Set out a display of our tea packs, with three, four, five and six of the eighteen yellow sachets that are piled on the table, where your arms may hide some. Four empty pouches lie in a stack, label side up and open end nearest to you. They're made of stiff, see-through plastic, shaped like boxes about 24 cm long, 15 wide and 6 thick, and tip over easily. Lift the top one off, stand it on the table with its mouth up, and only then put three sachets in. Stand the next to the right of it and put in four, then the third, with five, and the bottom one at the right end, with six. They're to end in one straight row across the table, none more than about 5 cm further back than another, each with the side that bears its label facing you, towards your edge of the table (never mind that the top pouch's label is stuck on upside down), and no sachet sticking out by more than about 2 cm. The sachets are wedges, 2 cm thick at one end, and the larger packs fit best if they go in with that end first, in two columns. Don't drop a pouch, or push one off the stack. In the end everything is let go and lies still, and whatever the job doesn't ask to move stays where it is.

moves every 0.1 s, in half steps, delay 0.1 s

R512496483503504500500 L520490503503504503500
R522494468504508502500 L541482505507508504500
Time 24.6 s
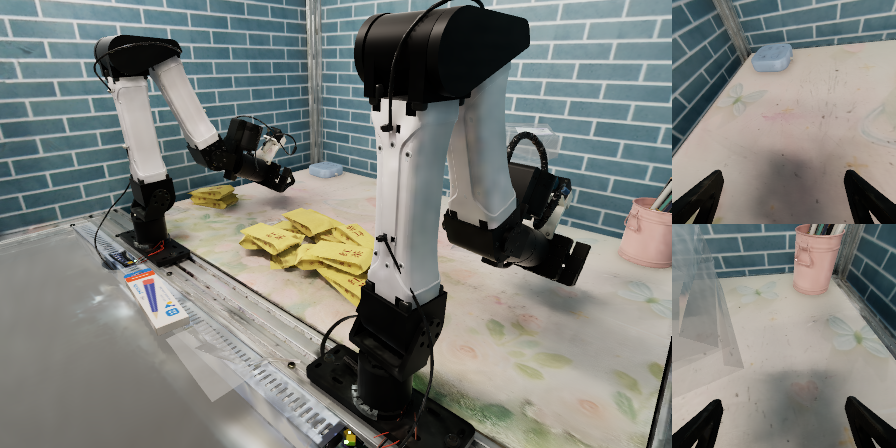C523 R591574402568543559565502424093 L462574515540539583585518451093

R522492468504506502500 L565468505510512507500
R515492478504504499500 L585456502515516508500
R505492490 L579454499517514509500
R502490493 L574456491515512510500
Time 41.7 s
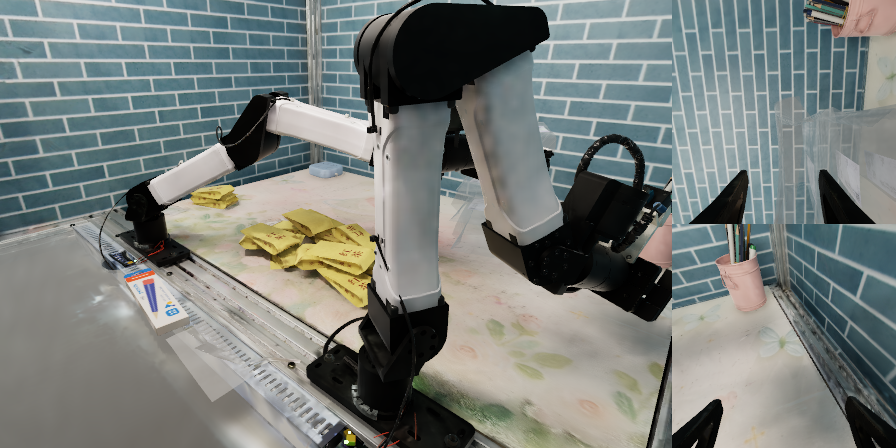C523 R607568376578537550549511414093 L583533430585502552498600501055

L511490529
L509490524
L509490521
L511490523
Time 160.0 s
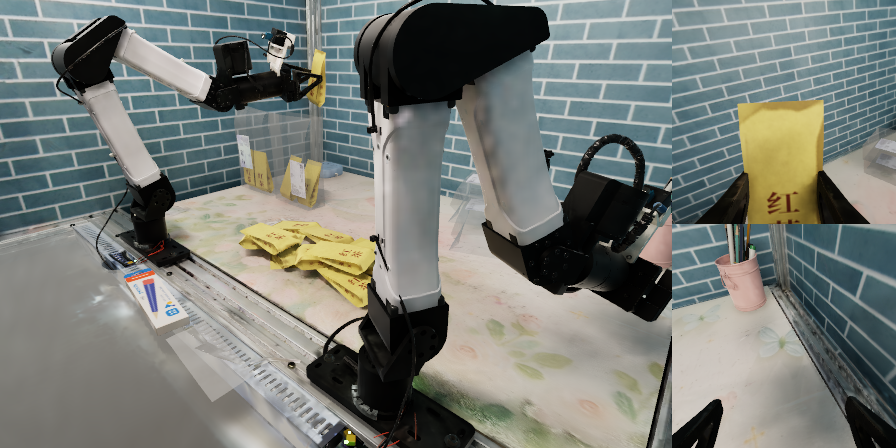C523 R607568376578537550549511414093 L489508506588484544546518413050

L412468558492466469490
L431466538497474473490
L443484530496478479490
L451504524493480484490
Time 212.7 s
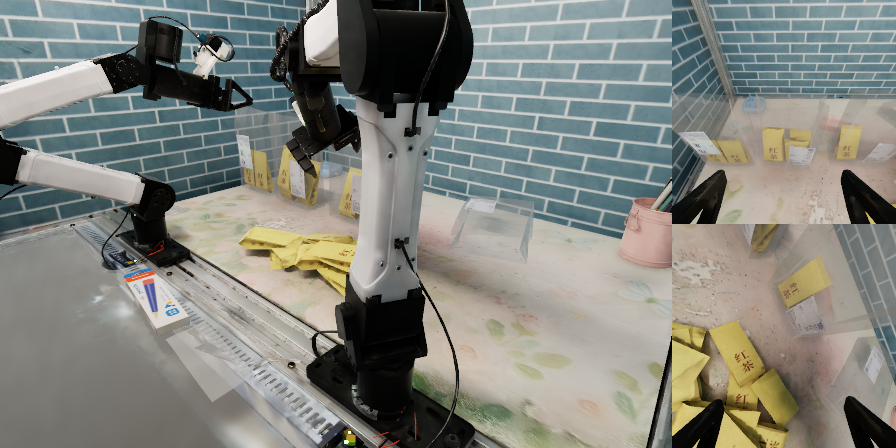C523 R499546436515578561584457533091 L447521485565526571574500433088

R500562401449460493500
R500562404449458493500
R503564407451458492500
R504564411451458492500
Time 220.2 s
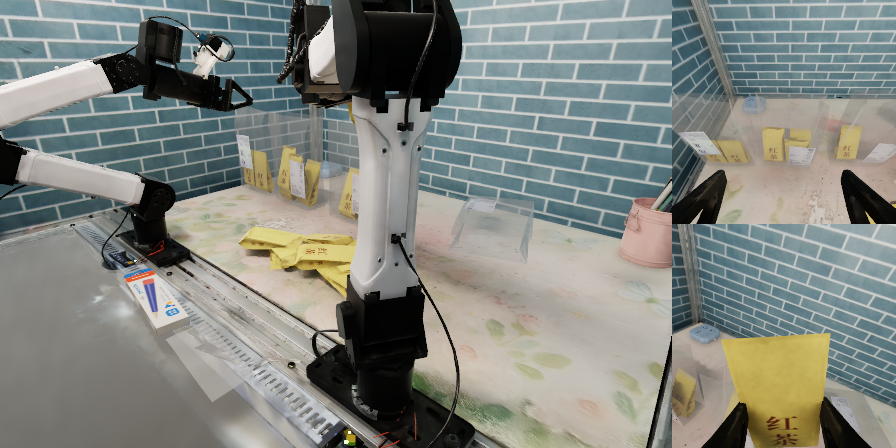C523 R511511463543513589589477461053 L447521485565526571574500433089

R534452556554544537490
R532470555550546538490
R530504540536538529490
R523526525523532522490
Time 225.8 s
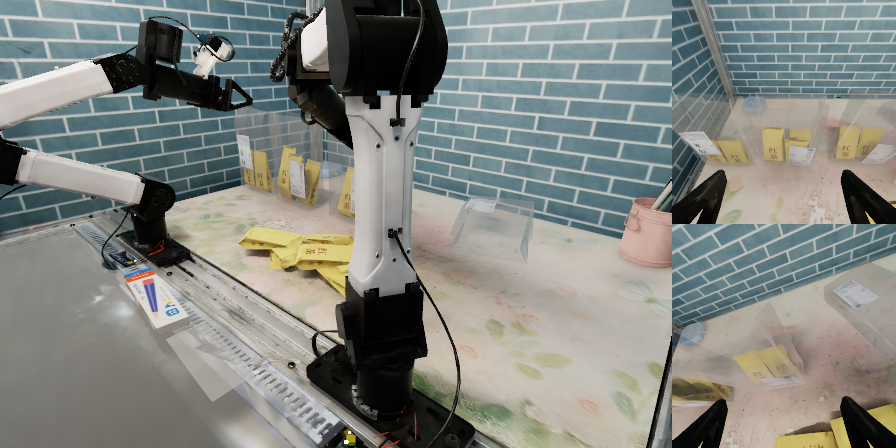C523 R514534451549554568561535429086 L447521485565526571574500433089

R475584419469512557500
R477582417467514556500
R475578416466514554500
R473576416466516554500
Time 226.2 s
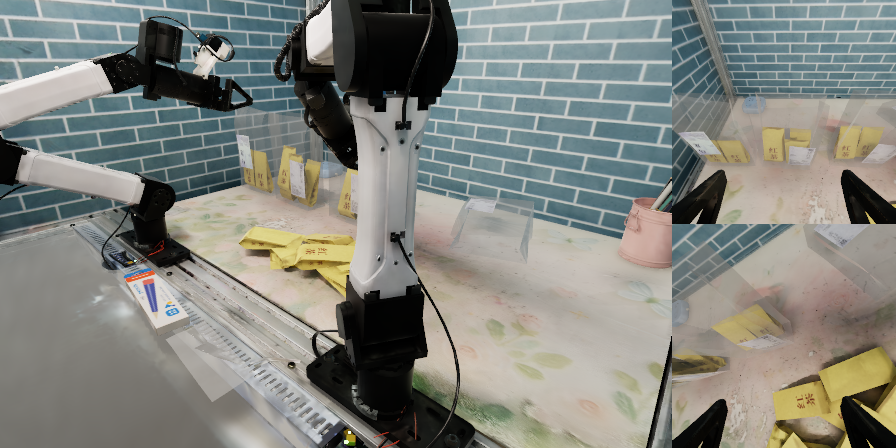C523 R510544440534574558545542421086 L447521485565526571574500433089

R471574417466516554506
R470574419466518554506
R468574423467518553500
R465574428467520553500
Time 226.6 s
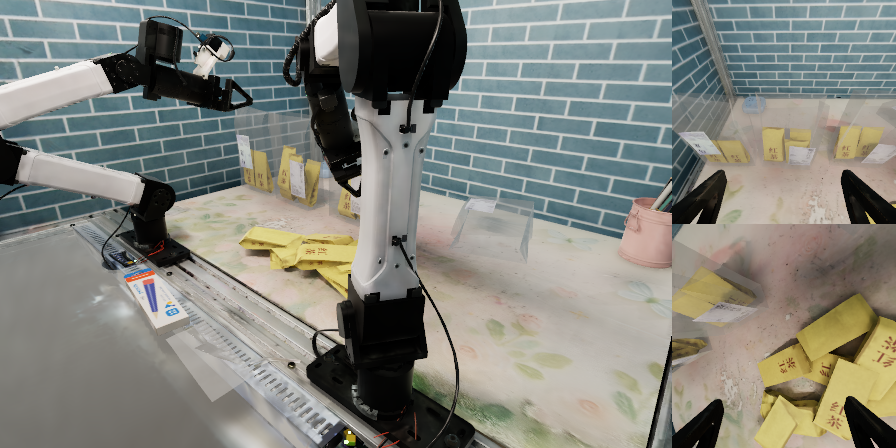C523 R508551431519586547529541414091 L447521485565526571574500433089

R464576432469520554500
R462576437469520554500
R462580440469520551500
R460578449470520550500
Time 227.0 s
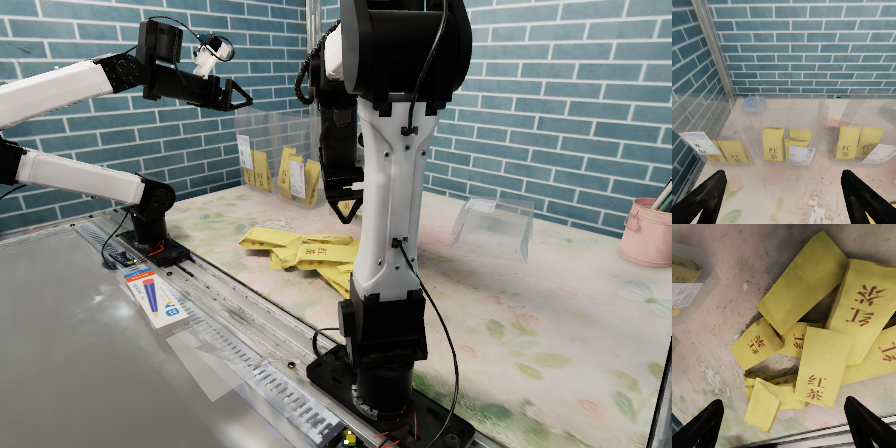C523 R505562423501594534511533406091 L447521485565526571574500433089

R467558465478514538500
R475556477479510528500
R481558485478506518500
R486568485474506513500
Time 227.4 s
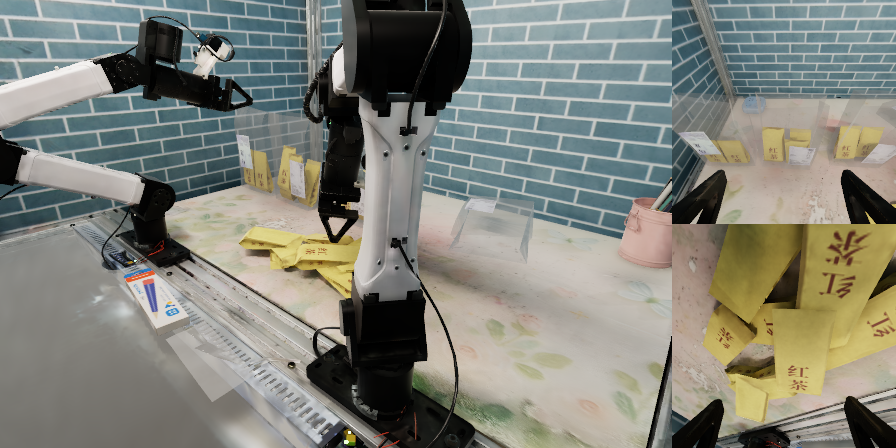C523 R501569418487596526499526403091 L447521485565526571574500433089

R491562481476504509500
R495554483479502506500
R496546482480502502500
R498546483482502501500
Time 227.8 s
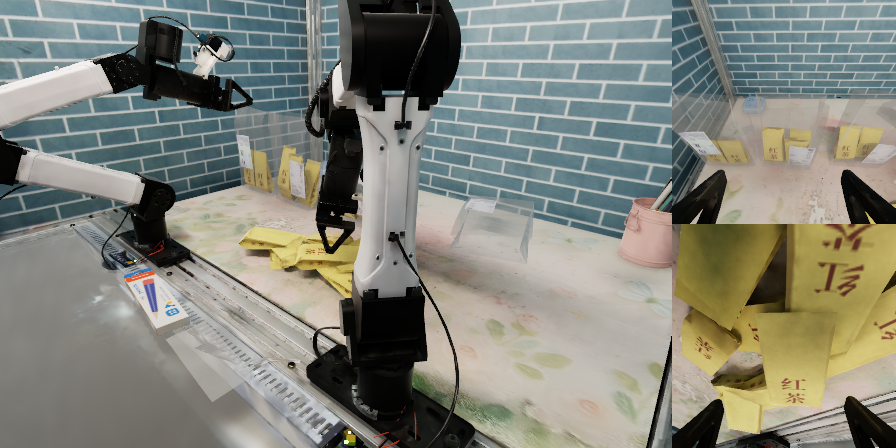C523 R500575418484597519496519402091 L447521485565526571574500433089

R498544483482502501500
R499536484484500501500
R499536484483500500500
R499538484482500501500
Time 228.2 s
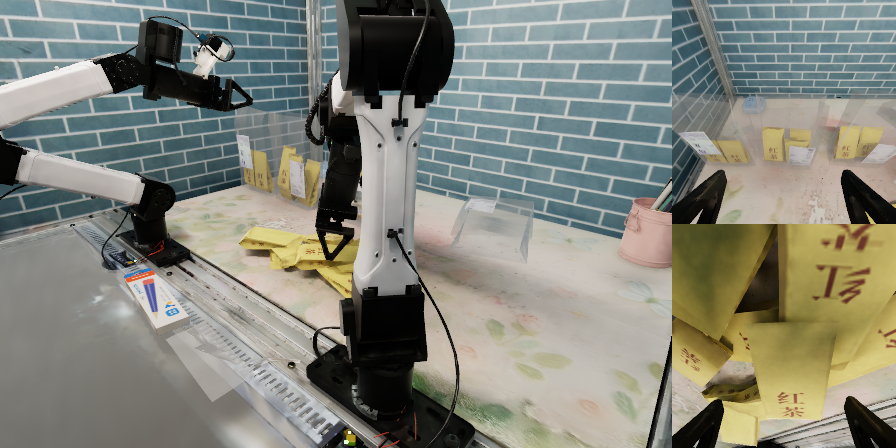C523 R500578418484597516496515401091 L447521485565526571574500433089

R498538486482500501500
R499530487484500501500
R497520489490500501500
R499512490491500503500
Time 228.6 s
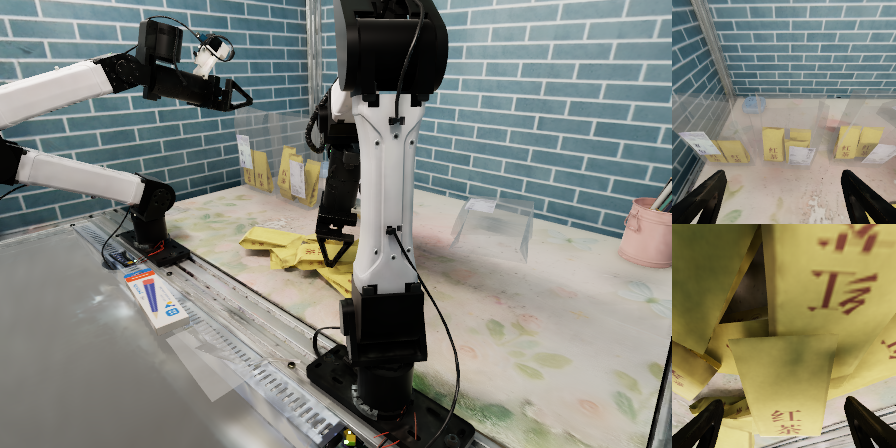C523 R500582418485598512496511401091 L447521485565526571574500433089

R499512490493500501500
R499512490491500503500
R499512490491500503500
R499512490493500501500
R499510490493500501500
R500504492
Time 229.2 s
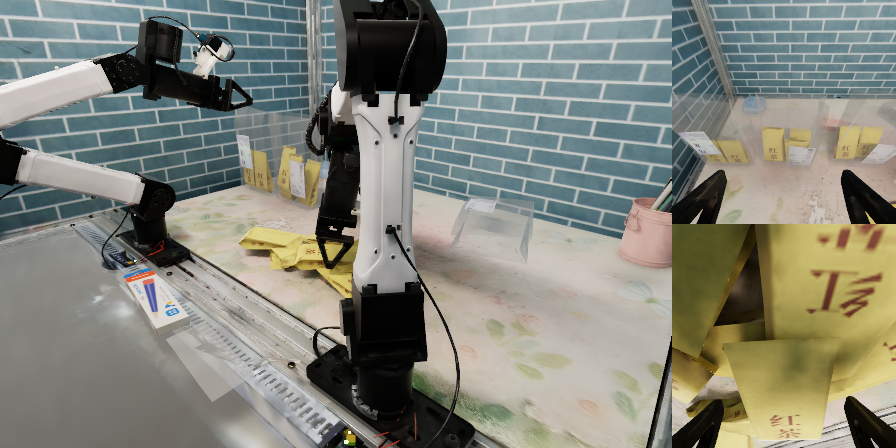C523 R500583418484598510496510401091 L447521485565526571574500433089

R499504493
R500502494
hold
hold
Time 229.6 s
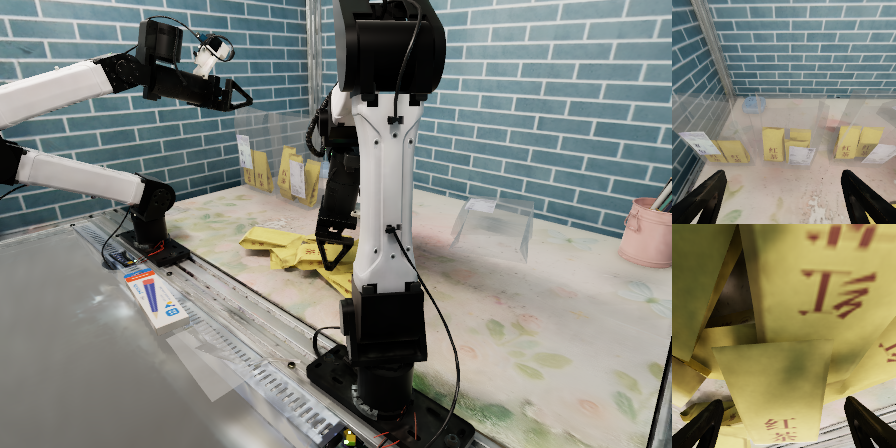C523 R499583417484598508496508400091 L447521485565526571574500433089

hold
hold
hold
R501498501501500499460
R501498501501500499460
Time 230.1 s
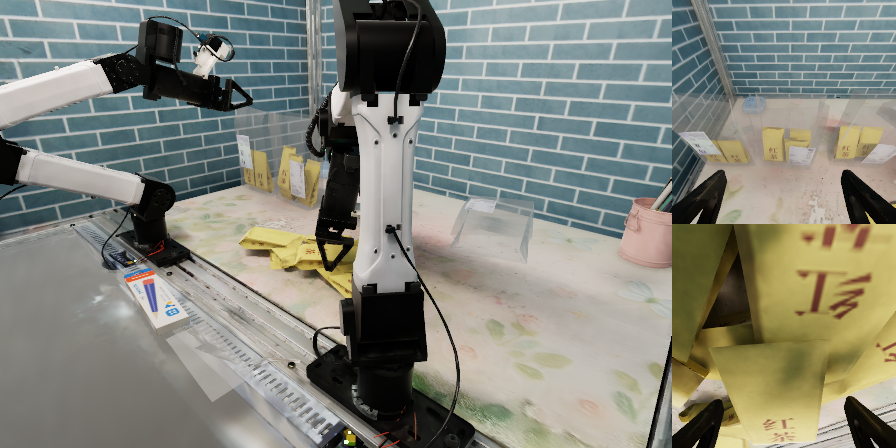C523 R500583416484598508496507400083 L447521485565526571574500433089

R501498501501500499466
R501498501501500499485
R501498501501500499489
R501500501501500499491
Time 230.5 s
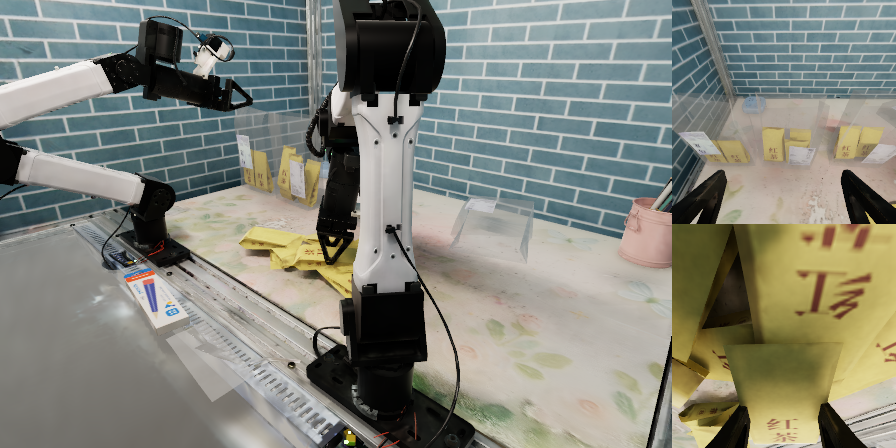C523 R500583416484598508496507400049 L447521485565526571574500433089

R501500501501500499491
R501498501500500500491
R501478501508500500490
R500458500516500502490
R503432509527498497490
R507418513534494490490
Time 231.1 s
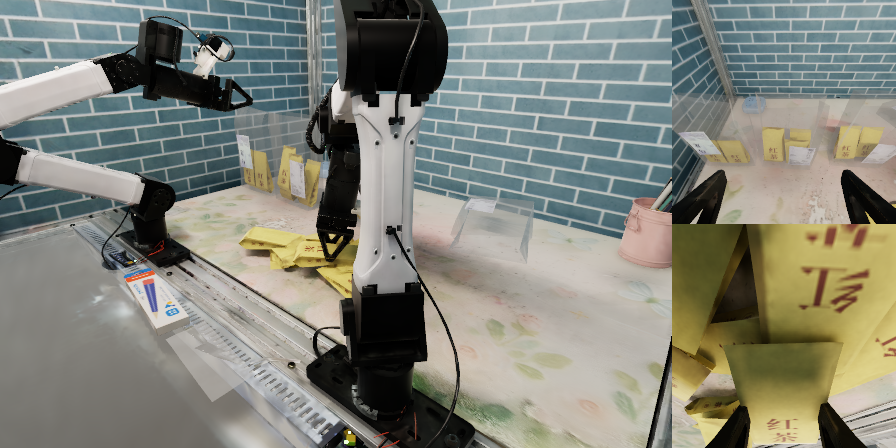C523 R500580417483598512496512401049 L447521485565526571574500433089

R513422523535490478490
R516432532533486468490
R520434544532484461490
R523430553534484454490
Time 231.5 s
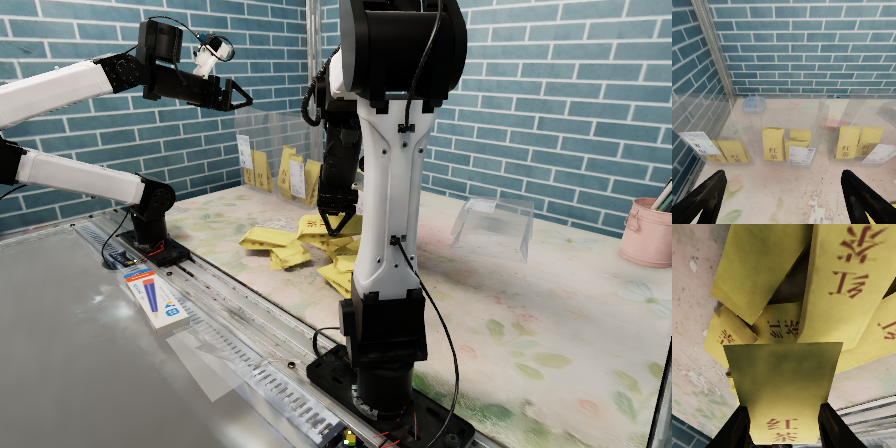C523 R501568421491596528501528404049 L447521485565526571574500433089

R527424557535486453490
R527422557535486450490
R531420559534488449490
R531416562535490447490
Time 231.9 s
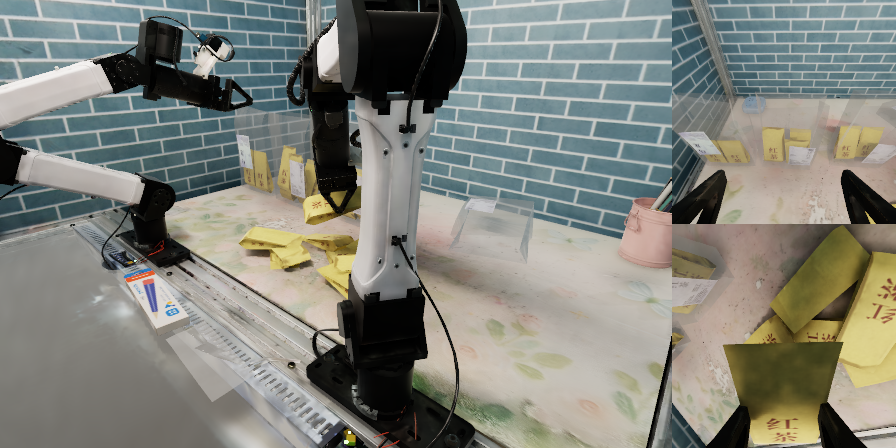C523 R503559428508591541515540409049 L447521485565526571574500433089

R531412567535490447490
R529414569534490446490
R528414573533492444490
R526416574533492444490
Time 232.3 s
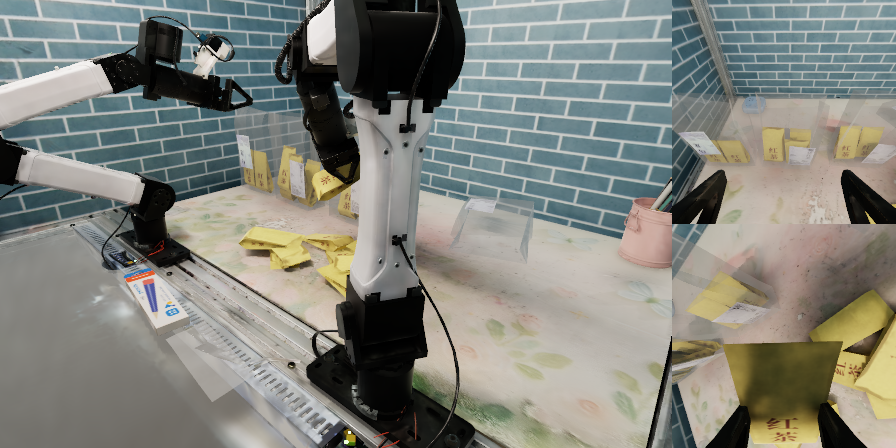C523 R506546436525580555531547417049 L447521485565526571574500433089

R522410576533492444490
R519402578536492444490
R515392580537492446490
R511386578538492444490
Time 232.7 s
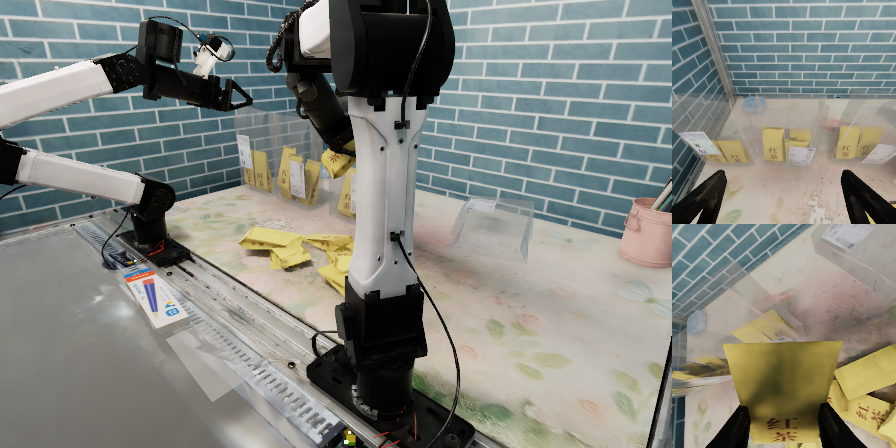C523 R509535446540564566547548426049 L447521485565526571574500433089

R509378577540494446490
R505372575540496446490
R505368575537502446490
R504366574534504446490
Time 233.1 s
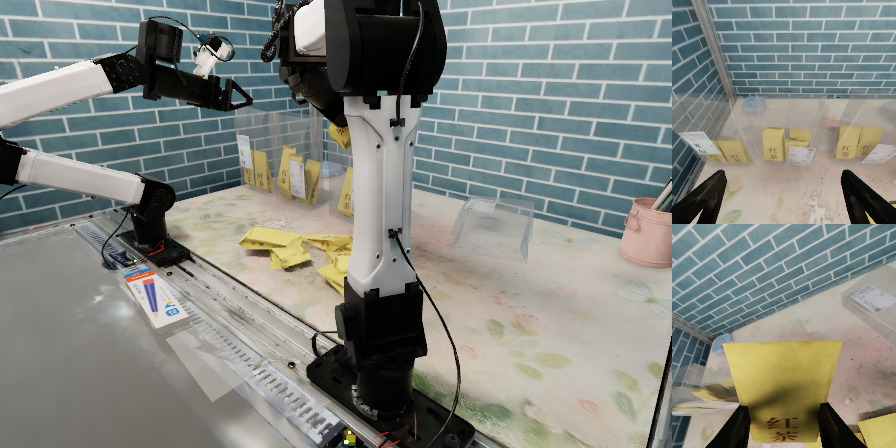C523 R510520456550542576562544435049 L447521485565526571574500433089

R505380581527510444490
R505396586520514445490
R506436591507516449490
R509472588498518455490
